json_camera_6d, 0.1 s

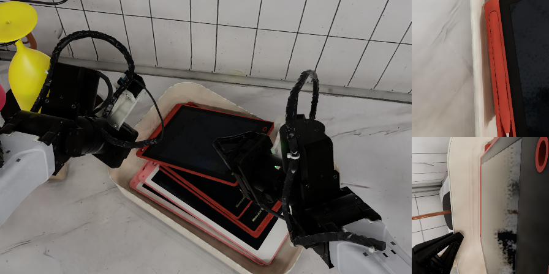R 34 28 730, -62 -27 73, 40 70 60, 44. L -142 0 798, 33 2 94, 81 51 -29, 3. Camera 766, 1 -51 -86
{"right": {"position": [0.034, 0.028, 0.730], "rotation": [0.673, -0.663, 0.328, 0.396, 0.698, 0.597], "gripper": 0.044}, "left": {"position": [-0.142, 0.000, 0.798], "rotation": [0.485, -0.860, -0.156, 0.808, 0.510, -0.295], "gripper": 0.003}}

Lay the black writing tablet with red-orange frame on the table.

{"right": {"position": [0.032, 0.024, 0.719], "rotation": [0.671, -0.668, 0.323, 0.387, 0.687, 0.615], "gripper": 0.044}, "left": {"position": [-0.142, 0.000, 0.798], "rotation": [0.485, -0.860, -0.156, 0.809, 0.510, -0.294], "gripper": 0.000}}
